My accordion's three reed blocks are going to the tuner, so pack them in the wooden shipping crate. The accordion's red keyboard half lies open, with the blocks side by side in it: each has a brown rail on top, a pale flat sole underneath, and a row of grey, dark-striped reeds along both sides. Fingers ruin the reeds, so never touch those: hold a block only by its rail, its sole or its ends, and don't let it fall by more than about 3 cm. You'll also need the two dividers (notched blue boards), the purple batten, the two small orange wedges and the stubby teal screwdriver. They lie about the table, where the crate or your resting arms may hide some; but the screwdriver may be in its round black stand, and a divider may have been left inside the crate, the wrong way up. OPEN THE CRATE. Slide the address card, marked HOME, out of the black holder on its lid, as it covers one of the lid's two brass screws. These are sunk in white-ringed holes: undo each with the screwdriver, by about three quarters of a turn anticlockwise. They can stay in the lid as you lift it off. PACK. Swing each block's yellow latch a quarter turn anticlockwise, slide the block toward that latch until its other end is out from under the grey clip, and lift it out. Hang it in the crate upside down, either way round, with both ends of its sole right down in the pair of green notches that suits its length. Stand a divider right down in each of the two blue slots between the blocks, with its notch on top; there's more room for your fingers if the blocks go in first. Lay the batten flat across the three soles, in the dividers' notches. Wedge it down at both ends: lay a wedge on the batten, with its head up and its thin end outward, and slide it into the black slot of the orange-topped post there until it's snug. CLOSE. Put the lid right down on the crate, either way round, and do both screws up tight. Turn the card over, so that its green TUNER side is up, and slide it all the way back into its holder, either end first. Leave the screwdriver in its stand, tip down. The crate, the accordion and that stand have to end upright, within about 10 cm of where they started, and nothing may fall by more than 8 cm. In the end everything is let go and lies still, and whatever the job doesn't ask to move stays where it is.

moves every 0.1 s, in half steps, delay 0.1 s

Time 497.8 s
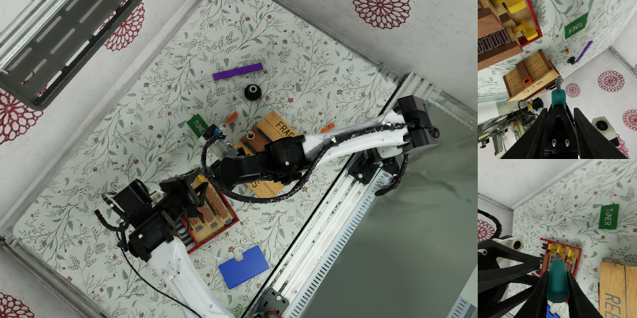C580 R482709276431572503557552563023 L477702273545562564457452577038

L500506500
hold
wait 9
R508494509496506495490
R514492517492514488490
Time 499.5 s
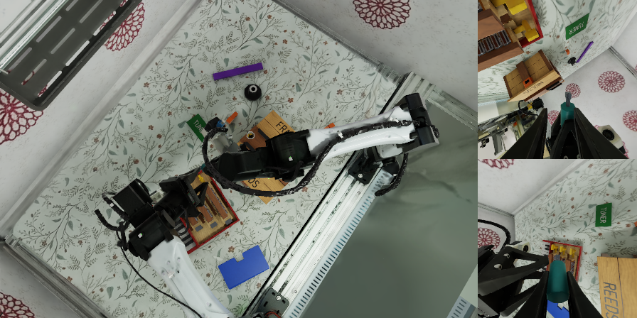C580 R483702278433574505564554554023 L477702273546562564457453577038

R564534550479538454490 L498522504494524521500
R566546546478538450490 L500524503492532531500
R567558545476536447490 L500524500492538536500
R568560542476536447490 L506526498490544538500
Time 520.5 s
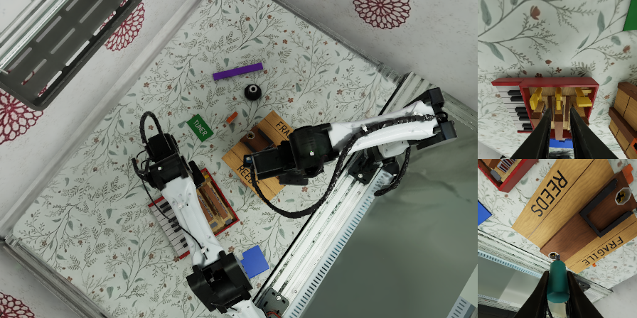C580 R536710280505600499510501599024 L464732271498600502583500556027

R515492493498520504490
R512496495498514504490 L500504497
R509500495498508504490 L500504497
R507502496498506504490
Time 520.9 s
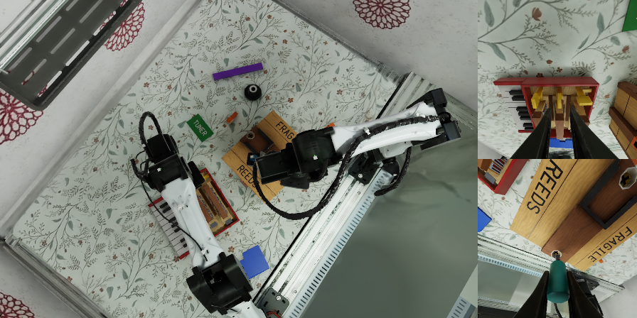C580 R537712278505600498519501598024 L463731271498600502583500556027

R505496496498504504490
R505490496497504505490
R505486496497502505490
R507486496
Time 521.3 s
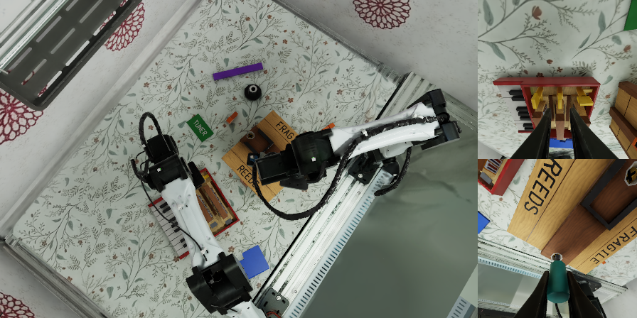C580 R537714278505600498521501598024 L463732271498600502583500556027

R507484499
R507484499
R507486499
R507492499
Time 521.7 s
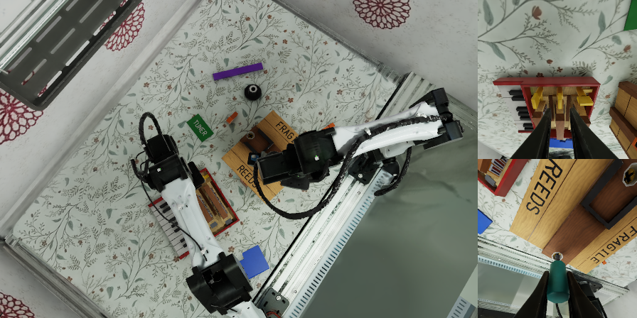C580 R537713278503600497521502598024 L463732271498600502583500556027

R506498500
R506500500
R504500502
hold
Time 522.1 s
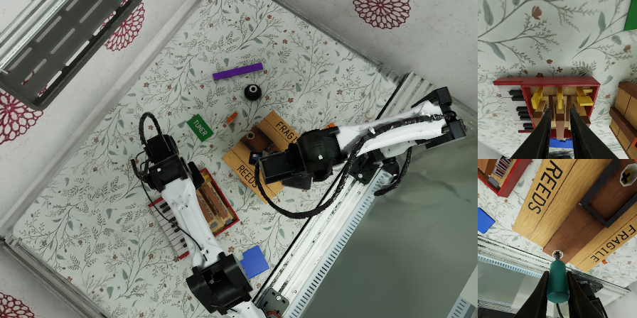C580 R538712278502600497521503598024 L463732271498600502583500556027

hold
hold
hold
hold
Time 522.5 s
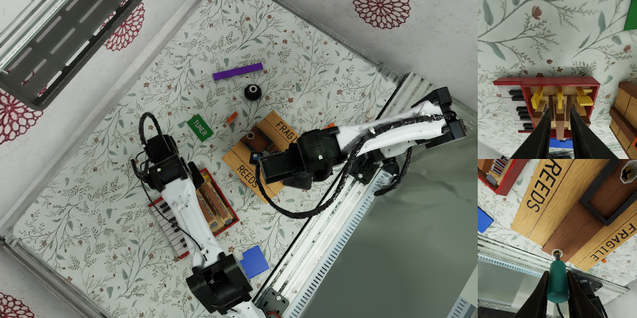C580 R538712278503600497521502598024 L463732271498600502583500556027

R499504498 L498506501
R499508498 L498512504
R499510498 L498518504
R499514496 L497522503
R497514497 L498526501
R495512497 L498526504
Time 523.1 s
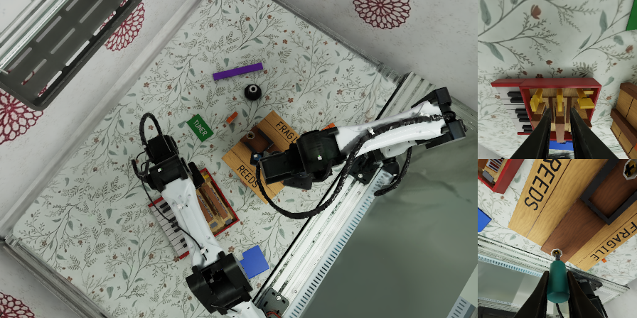C580 R539713278504600497521502598024 L463733271498600502583500556027

R493510498 L498526504
R492508497 L498526504
R492508497 L498522504
R493508498500504503490 L498516504
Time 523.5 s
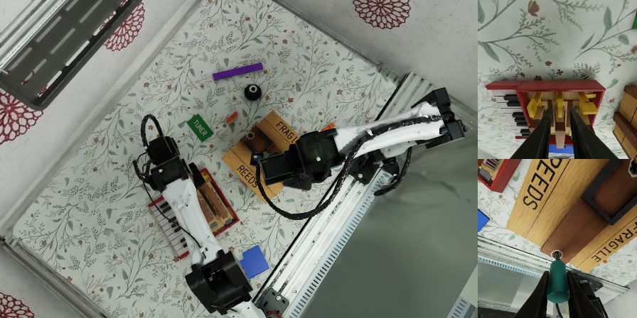C580 R539714278505600497521502598024 L463736271498600503583500556027

R493508498 L498512504
R495510497500506503490 L498512501
R493510498500506503490 L498512501
R494510500500506503490 L498512501
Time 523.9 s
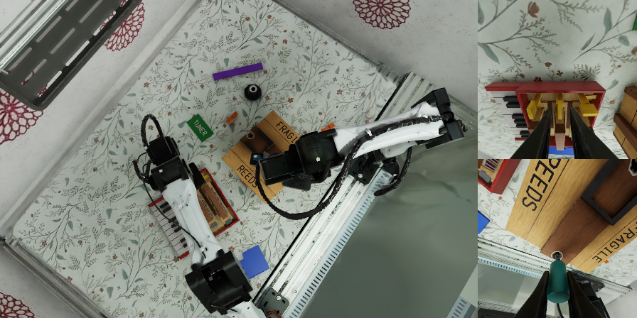C580 R539714278504600497523502597024 L463736271498600503583500556027

R493508498500500503490 L500512500
R493508498500492503490 L500512500
R493506498500486503490 L500512500
R494508500500482503490 L500512500
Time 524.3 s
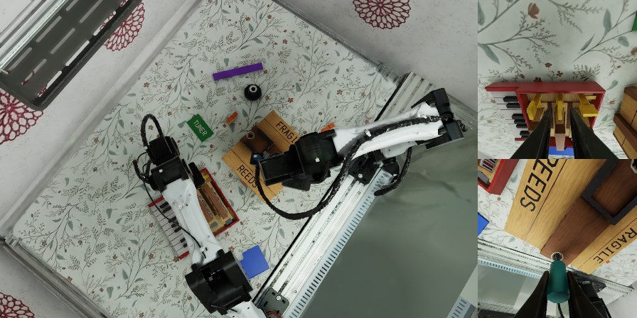C580 R539715278504600497524502597024 L463736271498600503583500556027

R494508500500490503490 L500512500
R494510500500500503490 L500508500
R494508500 L500504500
R494508500
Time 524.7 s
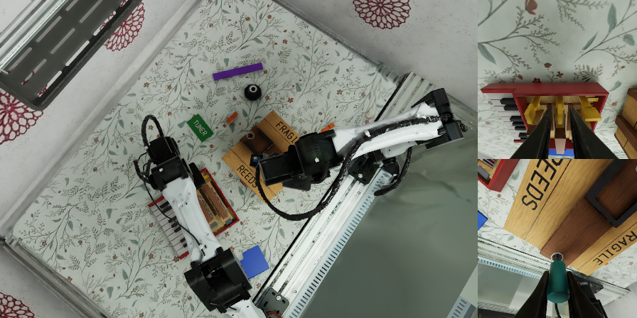C580 R539716278505600497521502598024 L463738271498600502583500556027

R493508498
R493506498
R493506498
R494506500
R497506500
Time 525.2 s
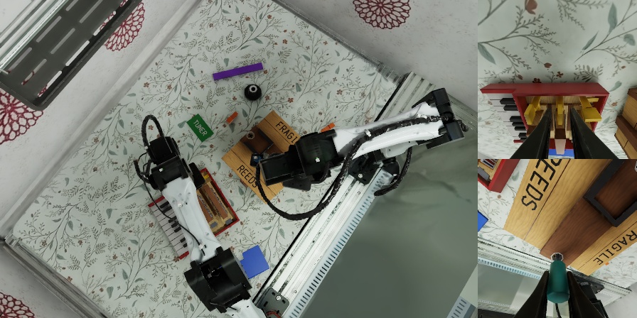C580 R539716278504600497521502598024 L463738271498600502583500556027

R497506500
R497506500
R497506500
R497506500
R497506500
R497506500
R497506500
R497506500
R497506500
R497506500
R497506500
R497506500
R497506500
R496502498 L500498500500500500478
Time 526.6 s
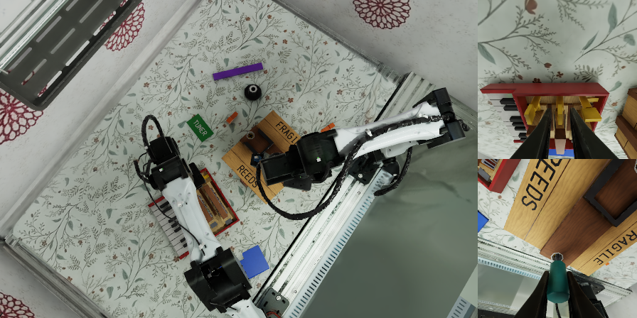C580 R539716278504600497521502598024 L463738271498600502583500556027

R494498500 L500498500500500500478
R494494500 L500498500500500500490
R493492498
R493488498
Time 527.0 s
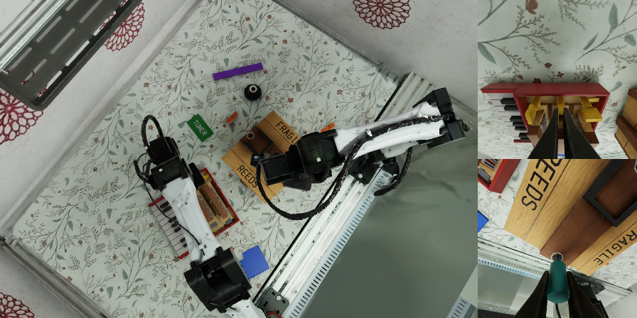C580 R539716278504600497521502598024 L463738271498600502583500556007

R493486498
R493482498 L500498503500454500500
R493480498 L500498503500408500500
R494478500 L500498503502368499500
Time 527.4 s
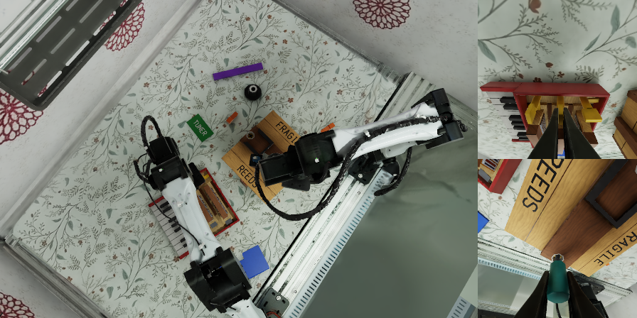C580 R538716277504600497521502598024 L463738271498600502578500563007

R497478500 L500498503502348499500
R498480501 L500498503502338499500
R500480500 L500498503502332499500
R500480500 L500498503502328499500
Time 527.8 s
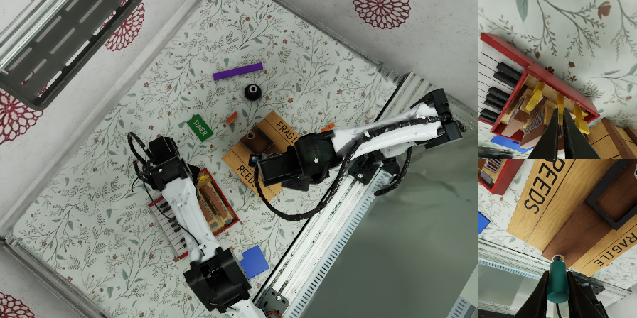C580 R538715277503600497521502598024 L463738271497600500521501598007

R501484502 L500498503502328499500
R501492502 L500498503502374499500
R504496502 L498498504501420502500
R504500502 L498498504501456502500
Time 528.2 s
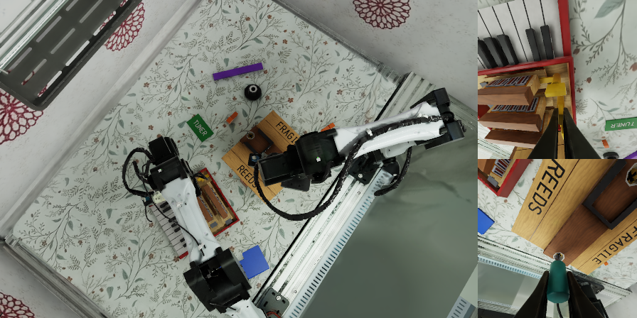C580 R537713277503600497521503598024 L464738271498600498452501588007

L498498504501476502500
L497498503501486502500
L497498503501492502500
L497498503
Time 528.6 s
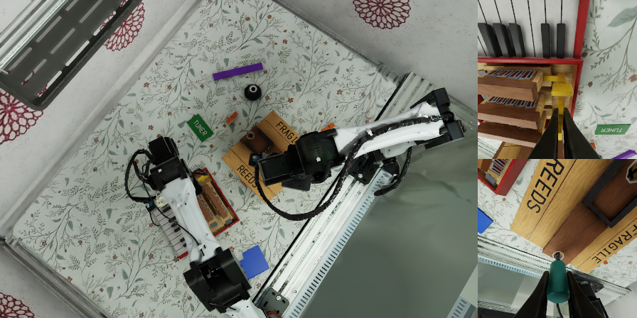C580 R538713277503600497521502598024 L464738271499600498441501581007

L497498503
L498498504
L498498501
hold
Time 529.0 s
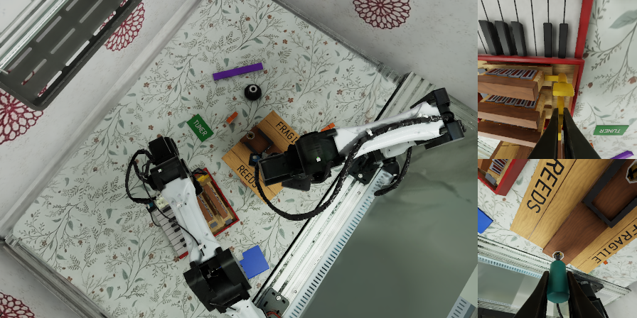C580 R538713277503600497521502598024 L464738271499600498440501580007

hold
R501502502 L500498500500500500521
R503502500 L500498500500500500521
R503506500 L500498497498500501514
R503508500 L503502492
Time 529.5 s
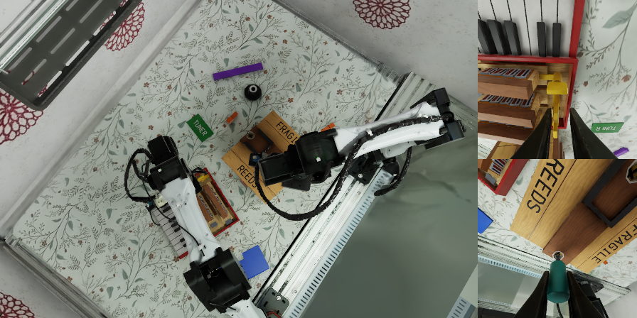C580 R538713277503600497521502598024 L463737272497600500440498580027

R503508500 L505502490
R503512500 L505502490
R504512502500502500490 L505488490
R504512502500506500490 L505474490
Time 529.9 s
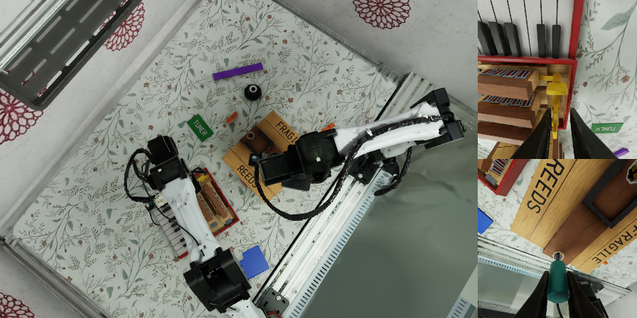C580 R538713277503600497521502598024 L463737272497600499439499580027

R503512500500508500490 L503462495
R503510500500508500490 L503456497
R503512500500510500490 L503470495499540498500
R504512502500510500490 L505484490497580500500
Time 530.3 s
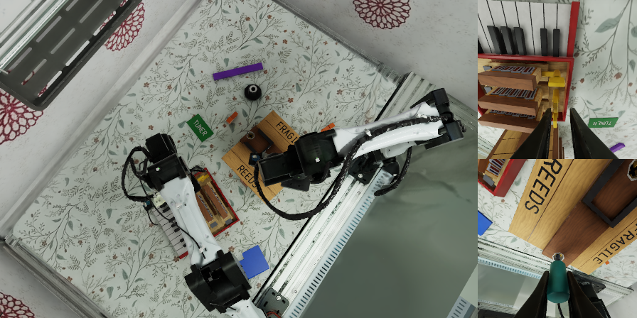C580 R538714277503600497524502597024 L463733272497600499440499580027

R504512502500500500490 L505492490496612501500
R503512500500488500490 L506492495498630501500
R503510500500480500490 L505492496498638501500
R503510500500474500490 L503492497498644501500
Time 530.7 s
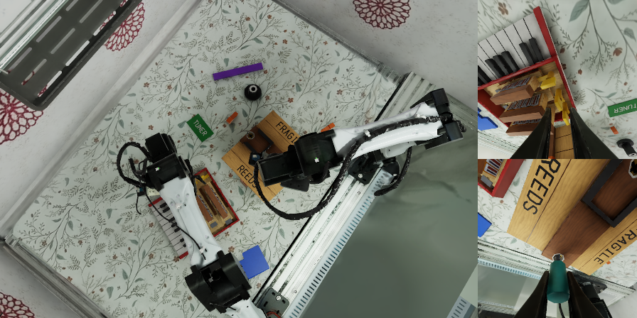C580 R538715277503600497524502597024 L463732271497600499483500599027

R503512500500488500490 L502494499498646501500
R504512502500504500490 L500492500500648503500
R504512502500508500490 L500492503501648502500
R504510502500506500490 L500494503501648502500
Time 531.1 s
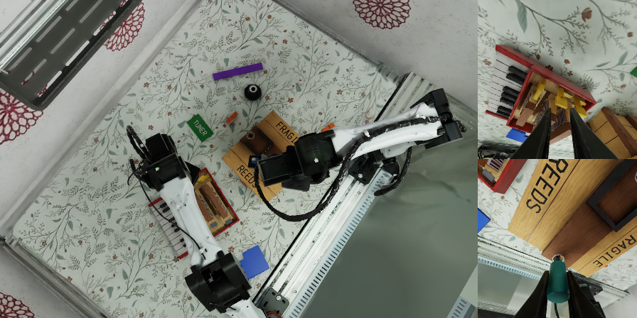C580 R538715277503600497519502598024 L463732271497600500548501587027

R503508500 L489494496501606502500
R503508500 L478494490503564500500
R503506500 L471496485503530500500
R504508502 L467496483503512500500
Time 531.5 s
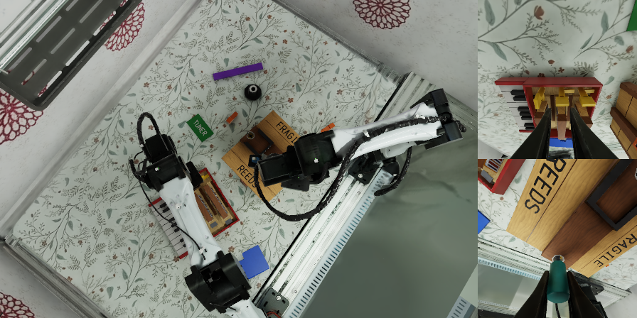C580 R538716277503600497520502598024 L462732270499600501583500555027

R503506500 L470496484503504500500
R503506500 L477498488503502500500
R503506500 L485498492504502502500
R503506500 L485498492504500502500
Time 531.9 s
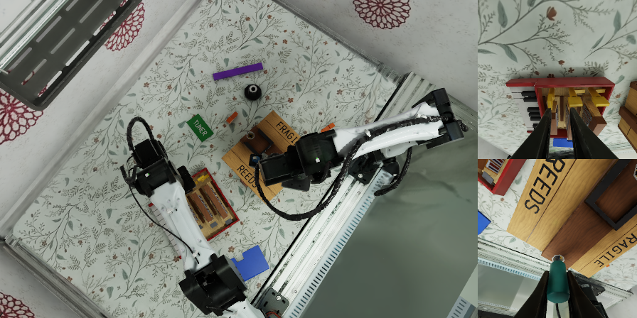C580 R538716277502600497521503598024 L458732268499600501584500554027

R503506500 L484498490
R503506500 L479494491504498502500
R503506500 L482492494
R503506500 L487492498
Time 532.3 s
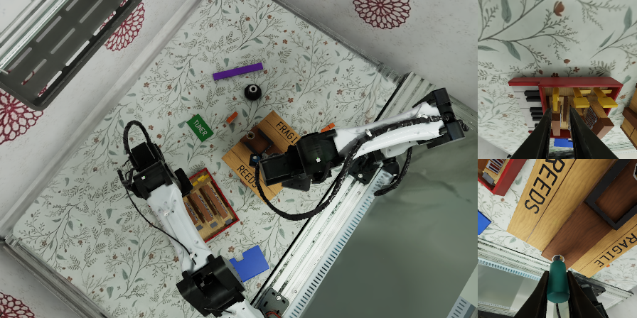C580 R538716277502600497521503598024 L456733266499600501583500556027

R503506500 L493492501
R503506500 L494492502504504502500
R503506500 L494492502504504502500
R503506500 L495492504504504502500
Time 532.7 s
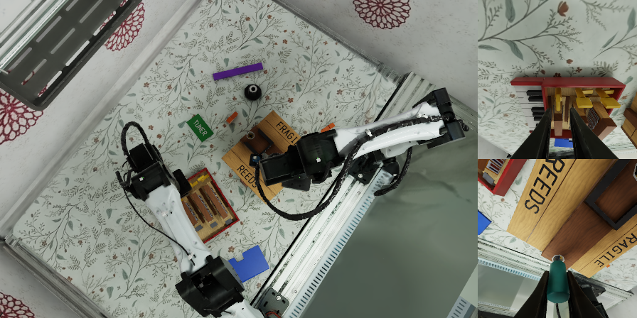C580 R538716277502600497521503598024 L455733265499600501583500556027

R503506500 L495492504
R503506500 L495492504
R503506500 L497492503
R503506500 L498494501
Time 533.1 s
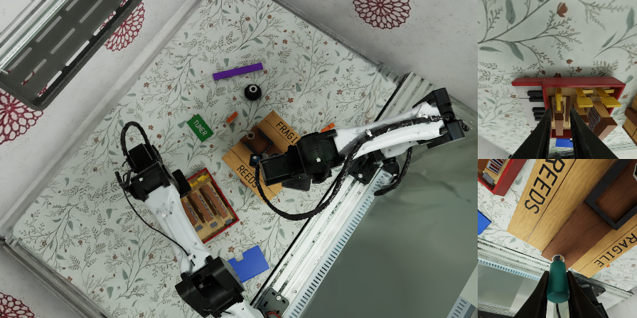C580 R538716277502600497521503598024 L455732265499600501583500555027

R503506500
R503506500
R503506500
R503506500
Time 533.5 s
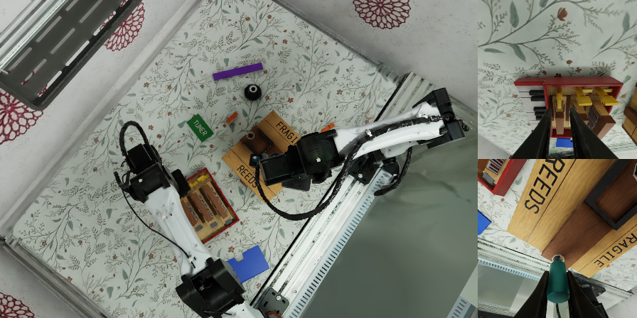C580 R538716277502600497521503598024 L454731266498600502584500555027

R503506500
R503506500
R503506500
R503506500
R503502500 L499510498
R503498500 L497516500
R503494500 L497520500
R503490500 L496522501
R503490500 L497518503
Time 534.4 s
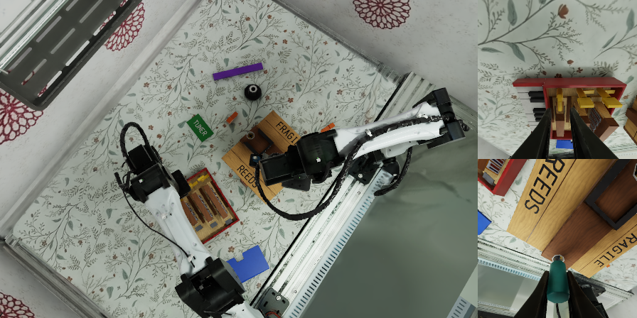C580 R538716277502600497521503598024 L454733265498600502583500555027

R503488500 L497518503
R503484500 L497520503
R503482500 L500524500
R503480500 L498526501
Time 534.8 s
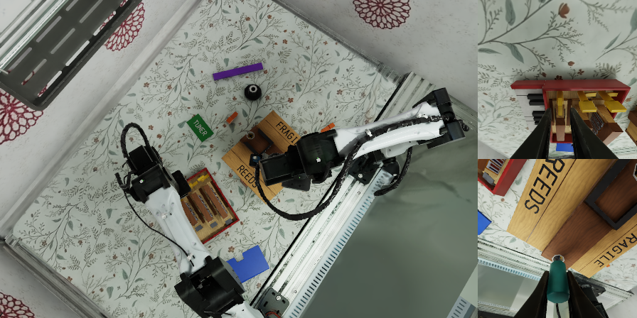C580 R538716277502600497521503598024 L454735265498600502583500555027

R500478500 L498520501
R497478500 L498516501
R497478500 L498514501
R497480500 L500512500
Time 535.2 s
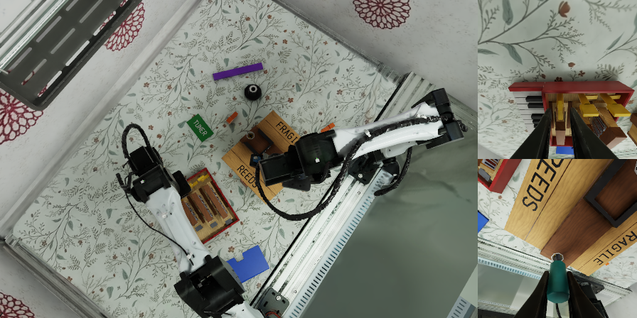C580 R539715277504600497521502598024 L454736266498600503583500555027

R494480500 L500512500
R496484498 L500512500
R498490501 L500512500
L500510500
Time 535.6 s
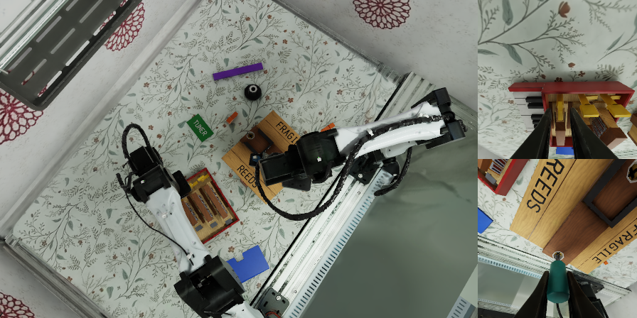C580 R538713277503600497521502598024 L454736266498600503583500555027

L500510500
L502510499
L502510499
L500508500
